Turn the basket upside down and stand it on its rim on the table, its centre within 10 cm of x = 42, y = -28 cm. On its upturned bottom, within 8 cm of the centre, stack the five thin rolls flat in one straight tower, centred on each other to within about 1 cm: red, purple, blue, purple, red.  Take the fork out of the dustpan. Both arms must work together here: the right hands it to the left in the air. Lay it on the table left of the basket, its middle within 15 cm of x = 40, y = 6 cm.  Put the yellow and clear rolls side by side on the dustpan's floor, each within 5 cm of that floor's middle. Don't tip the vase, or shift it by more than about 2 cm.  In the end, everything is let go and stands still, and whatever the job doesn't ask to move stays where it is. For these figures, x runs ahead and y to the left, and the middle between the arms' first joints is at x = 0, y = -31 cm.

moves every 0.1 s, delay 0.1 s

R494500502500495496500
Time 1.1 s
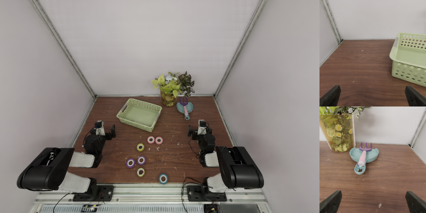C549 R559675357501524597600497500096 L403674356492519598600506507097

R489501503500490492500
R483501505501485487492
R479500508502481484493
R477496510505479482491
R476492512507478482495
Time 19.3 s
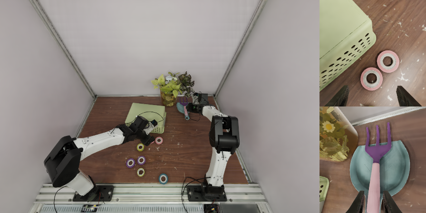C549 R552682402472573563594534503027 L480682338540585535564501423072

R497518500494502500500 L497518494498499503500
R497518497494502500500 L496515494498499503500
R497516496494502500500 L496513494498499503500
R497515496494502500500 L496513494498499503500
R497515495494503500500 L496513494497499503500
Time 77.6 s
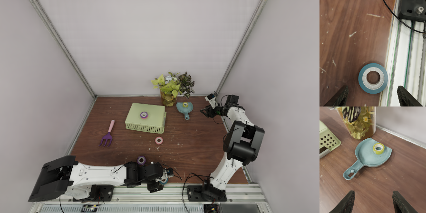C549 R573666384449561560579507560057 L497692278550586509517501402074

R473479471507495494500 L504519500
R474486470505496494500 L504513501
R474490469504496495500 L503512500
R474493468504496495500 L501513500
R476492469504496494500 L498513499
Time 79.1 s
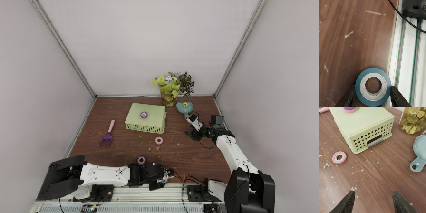C549 R538666344441563551566502575056 L498696278550586509517501402052

R479498480501501497500 L480464520500496500490
R474498476501500497500 L476466530500494499490
R473498476502500497500 L474470533500493499490
R473498478502501498500 L473475531500495499490
R473499480502502498500 L471477528500496499490
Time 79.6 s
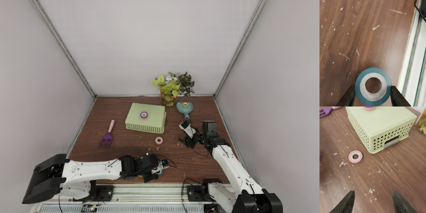C549 R527668333439565546561501579056 L490687288547587515527502404052

R473498482502503498500 L470479527500496499490
R473497484502504498500 L469481526499497500490
R473497485502505499500 L469482525499497500490
R473496486503506499500 L469482525499497500490
R473496487503506499500 L473479526500497499490
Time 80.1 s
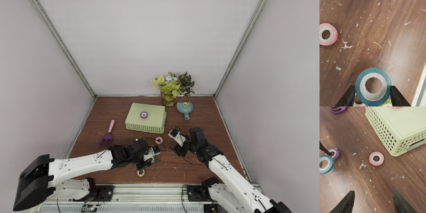C549 R512670321438567540556502583056 L478682302543588520538502408052

R473495488504507500500 L476476528500497498490
R473494490504507501500 L481473531501496497490
R473494490504507501500 L485470533501496496490
R472493491504507502500 L489470534502496496490
R470493491504507502500 L491472534501496496490
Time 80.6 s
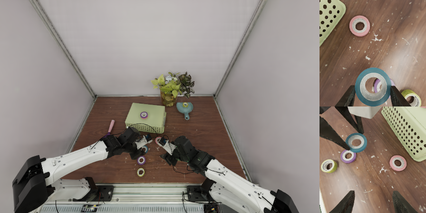C549 R498672310438570536552501586056 L468678316540588525548503413052

R469491492504507503500 L493475535500496497490
R467489492505507504500 L495477536500495498490
R465484494506507505500 L498476536500494498490
R462479494506506506500 L500475536501494497490
R459475495506506508500 L501474537501493497490
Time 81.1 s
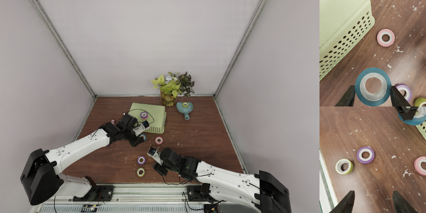C549 R487678299441574532549501587056 L466671332538588530557503418052

R458476494506506508500 L501474538501492497490
R458478492505506508500 L501475539500492497490
R458479491505505508500 L500476539500491497490
R469477498505506508500 L498482526500493498490
R473482500505506509500 L498487523500495498490
